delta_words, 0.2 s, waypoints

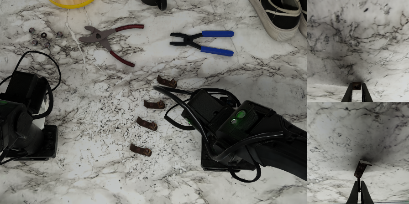R 133 823 170, 1 100 0, 100 -1 -6, 3. L -256 843 198, 0 100 0, 100 0 0, 14. Camera 858, -1 94 35, 100 1 0

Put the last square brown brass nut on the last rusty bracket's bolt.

R left 2 up 2 away 1 tipaway 0 close 3 L right 0 tipaway 0 close 1
